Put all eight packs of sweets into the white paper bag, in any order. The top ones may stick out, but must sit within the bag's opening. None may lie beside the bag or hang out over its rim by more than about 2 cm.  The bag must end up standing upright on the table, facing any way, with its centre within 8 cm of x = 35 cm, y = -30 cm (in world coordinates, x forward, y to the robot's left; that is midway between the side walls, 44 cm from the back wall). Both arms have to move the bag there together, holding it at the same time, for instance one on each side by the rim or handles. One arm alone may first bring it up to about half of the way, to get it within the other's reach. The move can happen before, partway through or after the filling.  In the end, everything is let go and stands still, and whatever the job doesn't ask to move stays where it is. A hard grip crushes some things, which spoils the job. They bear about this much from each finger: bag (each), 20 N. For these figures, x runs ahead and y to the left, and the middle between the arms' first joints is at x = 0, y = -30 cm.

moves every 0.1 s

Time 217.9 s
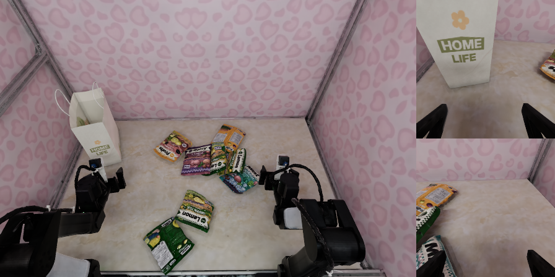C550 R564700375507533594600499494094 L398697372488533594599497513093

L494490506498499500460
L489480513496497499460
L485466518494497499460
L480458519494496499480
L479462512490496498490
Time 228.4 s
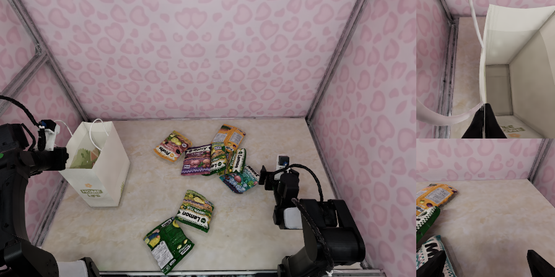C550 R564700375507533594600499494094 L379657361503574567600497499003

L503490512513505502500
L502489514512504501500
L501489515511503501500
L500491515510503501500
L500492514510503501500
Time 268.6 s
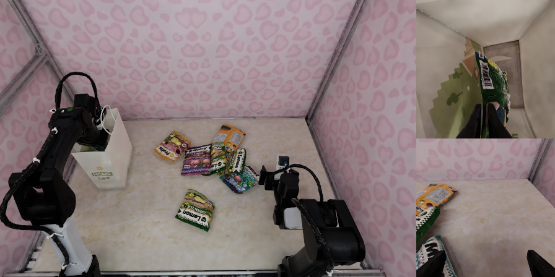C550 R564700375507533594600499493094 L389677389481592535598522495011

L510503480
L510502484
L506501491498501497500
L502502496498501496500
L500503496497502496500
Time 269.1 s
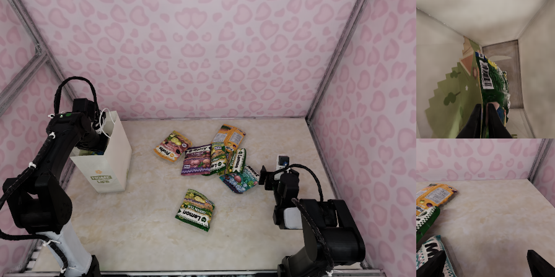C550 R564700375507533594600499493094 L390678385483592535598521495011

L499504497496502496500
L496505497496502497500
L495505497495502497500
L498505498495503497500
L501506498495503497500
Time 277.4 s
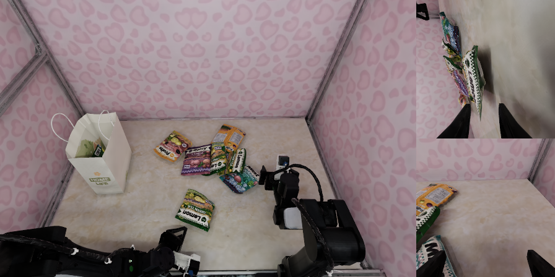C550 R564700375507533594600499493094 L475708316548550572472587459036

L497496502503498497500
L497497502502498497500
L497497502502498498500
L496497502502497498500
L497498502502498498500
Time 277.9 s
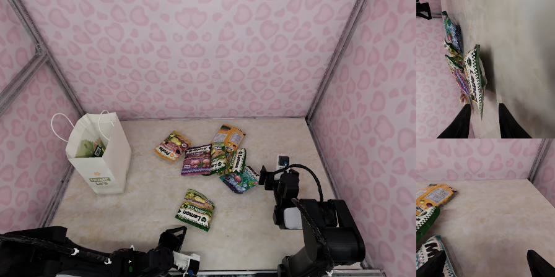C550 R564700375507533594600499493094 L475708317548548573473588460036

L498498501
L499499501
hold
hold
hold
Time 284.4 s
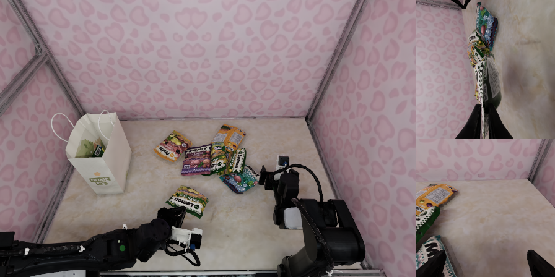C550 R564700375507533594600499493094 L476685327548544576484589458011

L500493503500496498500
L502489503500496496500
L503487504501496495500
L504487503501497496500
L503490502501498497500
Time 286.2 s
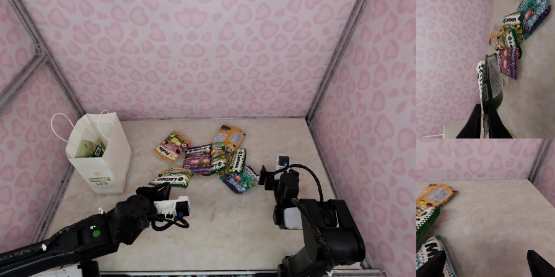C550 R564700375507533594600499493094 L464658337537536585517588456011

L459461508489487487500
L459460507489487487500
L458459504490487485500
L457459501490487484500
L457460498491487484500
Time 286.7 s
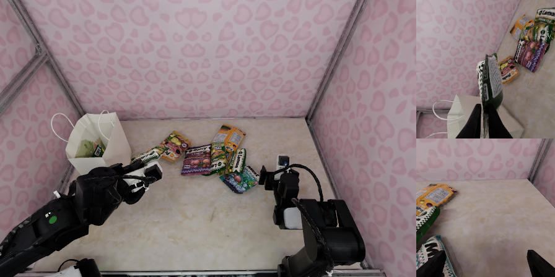C550 R564700375507533594600499493094 L446636342525536590545578456011

L456460497491486483500
L456462494492486483500
L456464494492486483500
L459470493492486484500
L460472493492486484500
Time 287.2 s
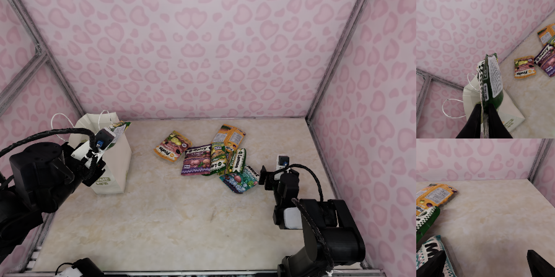C550 R564700375507533594600499493094 L425614342510533594572563470011

L464477495492486484500
L467482498491486484500
L472491505490486484500
L474496510490486484500
L477504518489486483500
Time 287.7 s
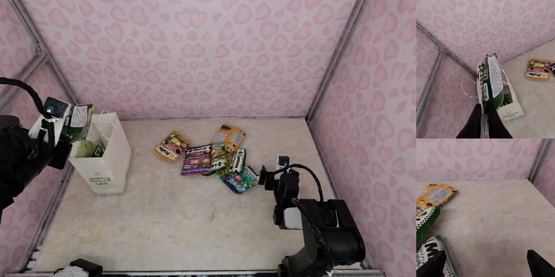C550 R564700375507533594600499493094 L408603343491538592588546489011

L479508524489486483500
L482514529489488483500
L485520533489490483500
L490519525491494485500
L494519525492495485500
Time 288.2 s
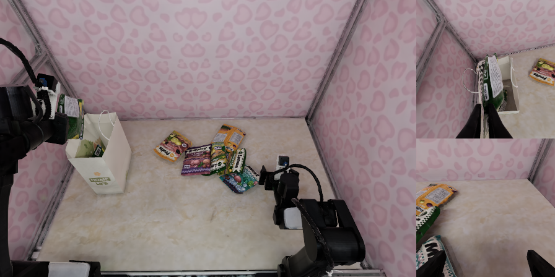C550 R564700375507533594600499493094 L399608357481553583596530503011

L495519527493496485500
L495521530492495485500
L494526533491495485500
L494529533491495484500
L494530533492495484500
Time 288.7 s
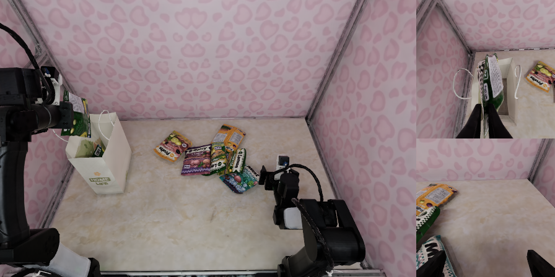C550 R564700375507533594600499493094 L394616370482564575598515510011

L497520521495497488500
L500524517493498489500
L501529515491499489500
L499536519489499489500
L500546517486500490500
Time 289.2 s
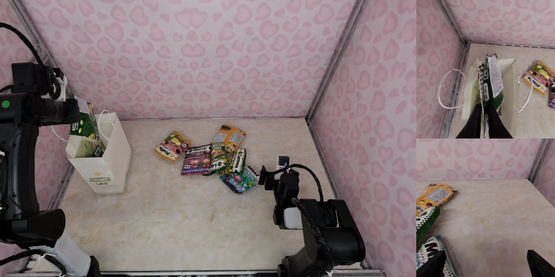C550 R564700375507533594600499493094 L392626379486573567599505515011

L504551513484502491500
L506551508483503492500
L506539503487503494500
L505543503486503494500
L506547503485504494500
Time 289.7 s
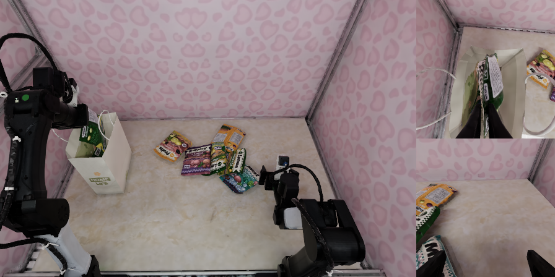C550 R564700375507533594600499493094 L393640383490582556599503514011

L506554504483504493500
L505545503486504494500
L505546503486504494500
L505546503487504494500
L504546503487504494500
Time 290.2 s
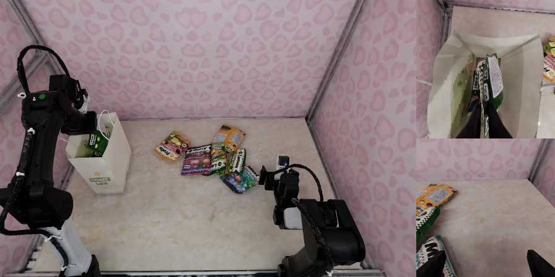C550 R564700375507533594600499493094 L393655385494590543599501512011

L504552504486505494500
L504553504486505494500
L505543502488505495500
L505539500490505495500
L505535499492504496500
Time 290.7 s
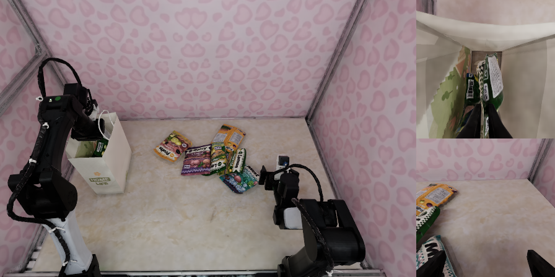C550 R564700375507533594600499493094 L394669388497595533599499511011

L505534497493504496500
L505529497494504496500
L505527496495504496500
L504525495495504496500
L504525494494504497500
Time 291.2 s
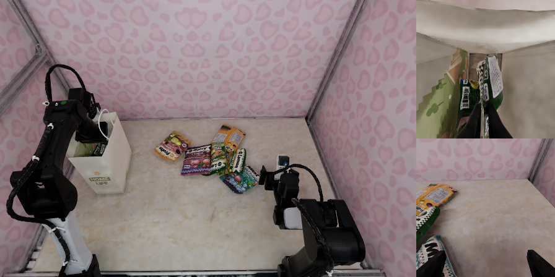C550 R564700375507533594600499493094 L394674391498594534599499510011

L505525489492504496500
L505527485491504496500
L505530484490503496500
L505532483490503496500
L505531482489503496500
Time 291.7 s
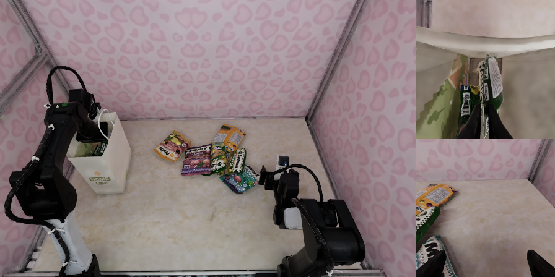C550 R564700375507533594600499493094 L394675392497593537600499510011

L505531481488503496500
L505530481487503496500
L505530480487503496500
L506530480487503496500
L506529480487503496500
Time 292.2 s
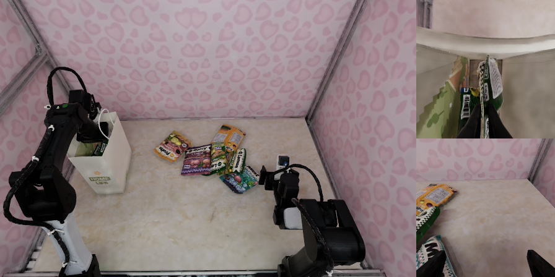C550 R564700375507533594600499493094 L393675393497592539600499509011

L506528480487503496500
L506528480486503495500
L506528480486503495500
L506517473486503496500
L507506467486502496500
L507508463486502496500
L507511461487502496500
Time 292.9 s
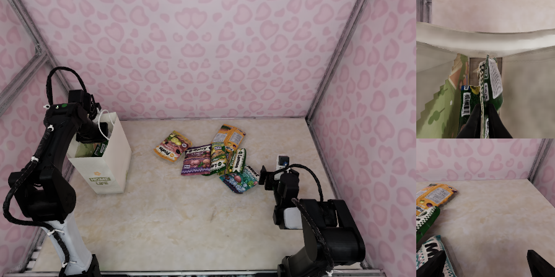C550 R564700375507533594600499493094 L394675392498593537600499509011

L507512464488502496500
L506515466488502496500
L505518470488502496500
L504519474489502497500
L502511484494502498500
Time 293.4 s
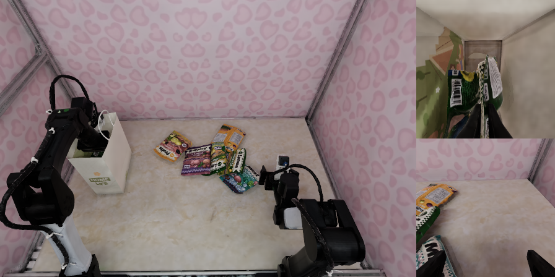C550 R564700375507533594600499493094 L395681384500596527600497508011

L501505491
L500503493
L500501494
L500497496
L500496496
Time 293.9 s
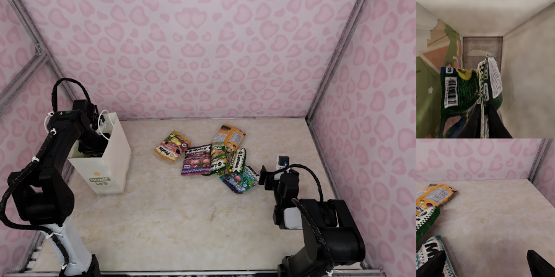C550 R564700375507533594600499493094 L395684383501597525600497508011

L500495496
L500495495
L500495495
L500495496
L500495496
L500495497
L500496497
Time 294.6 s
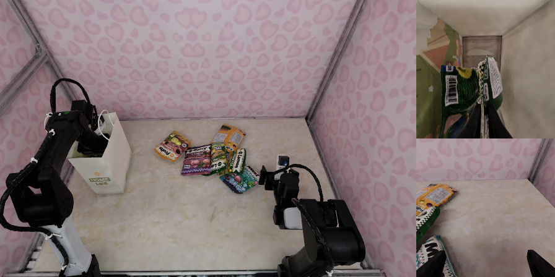C550 R564700375507533594600499493094 L395683383502597526600496507011

L500497499
hold
hold
hold
hold
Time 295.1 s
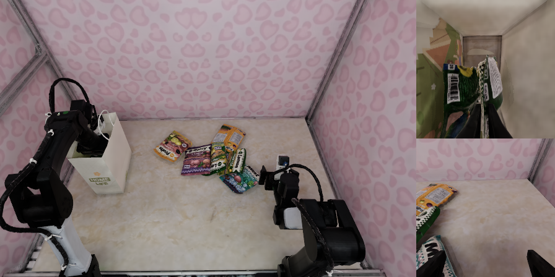C550 R564700375507533594600499493094 L395682382502597526600496507011

hold
hold
hold
hold
hold
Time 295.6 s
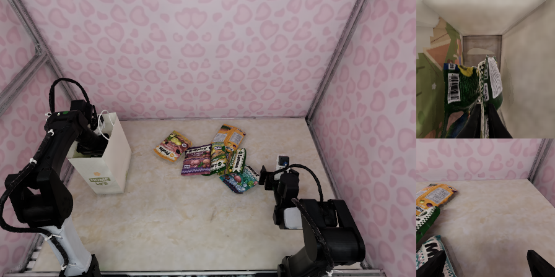C550 R564700375507533594600499493094 L395682382502597526600496507011

hold
hold
L500500501501499500516
L501500501501499500516
L501500501501499500510
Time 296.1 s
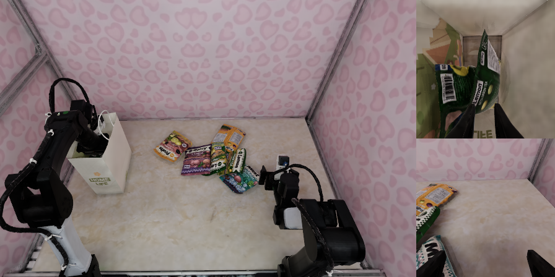C550 R564700375507533594600499493094 L395682382502596526600496507026

hold
hold
hold
hold
L501501498
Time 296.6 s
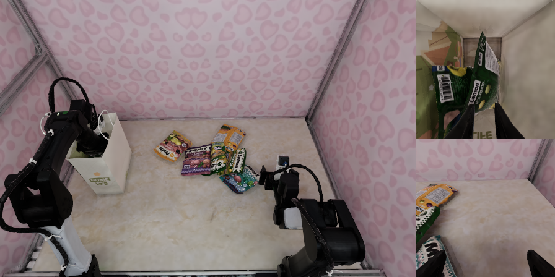C550 R564700375507533594600499493094 L395682383502596528600496507026

L501502498
L501503498
L500502499
hold
hold
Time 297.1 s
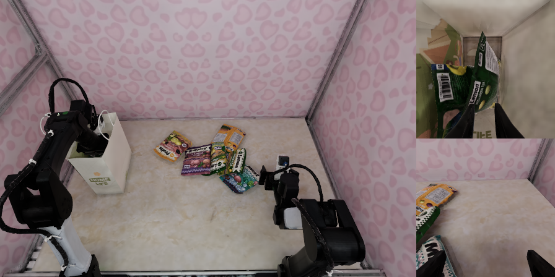C550 R564700375507533594600499493094 L395682382502596527600496508026

hold
hold
hold
L499485505500501500514
L499470510500500500514
L499452508504503501508
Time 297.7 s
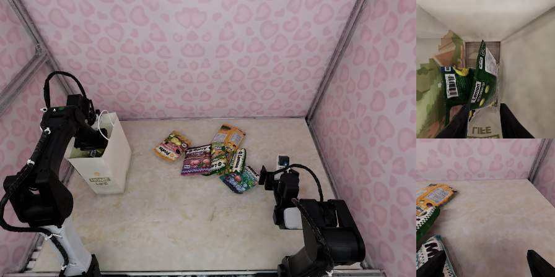C550 R564700375507533594600499493094 L395674385501595532600496507039

L500451499506505502500
L502459477506510503500
L504457464509515505500
L509452459514519506500
L513451461517521507500
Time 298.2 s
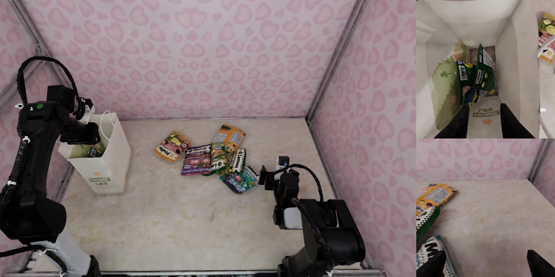C550 R564700375507533594600499493094 L396655375501590544600501495040

L521465470516522508500
L527478479514523509500
L522491492510518507500
L528496497510519507500
L532498498511520508500
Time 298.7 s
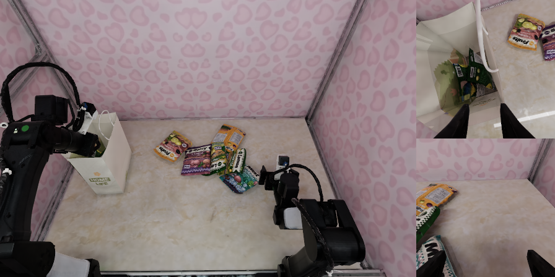C550 R564700375507533594600499493094 L405647364505583556596512474040

L526499500509516507500
L529499502511517508500
L530502505512518509500
L535513507512521511500
L538515510514523512500
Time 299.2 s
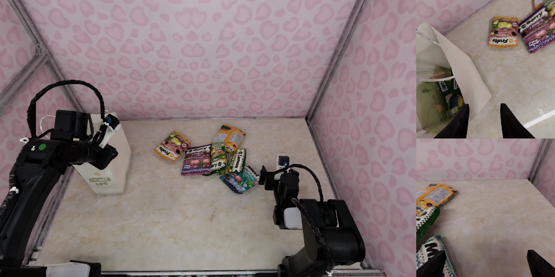C550 R564700375507533594600499493094 L419652361514579560585522452040

L534517517515521512500
L533517521516521512500
L523509522515515509500
L523509523515515508500
L525511523516516508500
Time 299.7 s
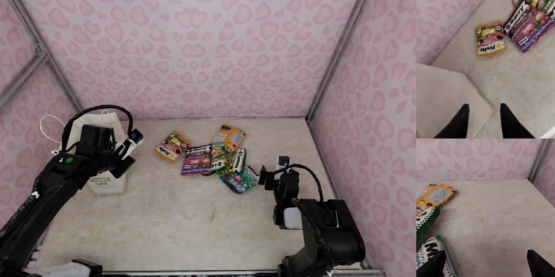C550 R564700375507533594600499493094 L431662364520574564569536437040

L524510520514514508500
L527513519514515508500
L528514522515516508500
L526516521513514508500
L527521520513515509500
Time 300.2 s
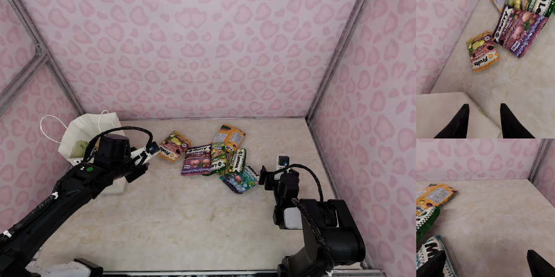C550 R564700375507533594600499493094 L441671367526569568552549430040

L529522520514516509500
L527520518513515508500
L529521518514515508500
L531522517516516508500
L527519515514514507500
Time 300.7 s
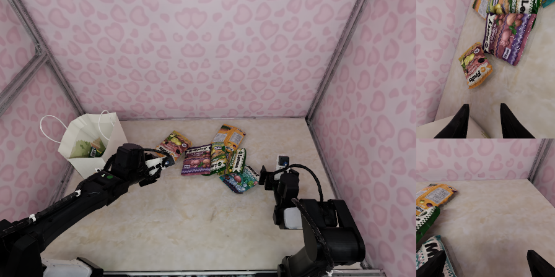C550 R564700375507533594600499493094 L451682369533564569532561428040

L528521513515515507500
L530520514516516507500
L527517512515514506500
L528520510515515507500
L530520508517516507500
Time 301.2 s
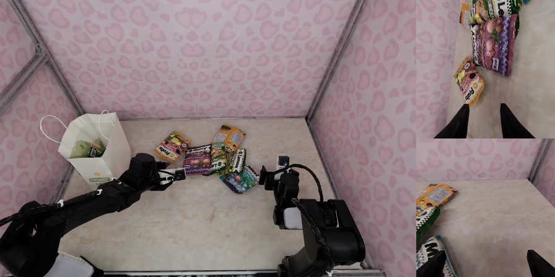C550 R564700375507533594600499493094 L460693371540559570513572432040

L527517507515514506500
L527520505515515506500
L525516505515514506500
L525516503515514505500
L520510502511511503500
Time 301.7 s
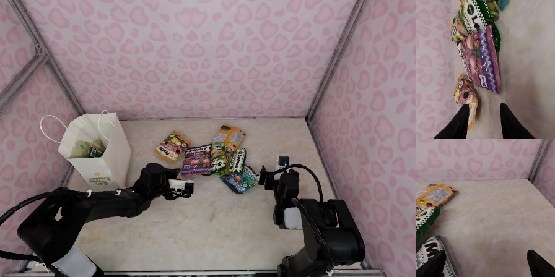C550 R564700375507533594600499493094 L468703370546555570496580440040

L517507502511510502500
L516506502510509502500
L516510500509509502500
L515512498507508503500
L513510499506508502500
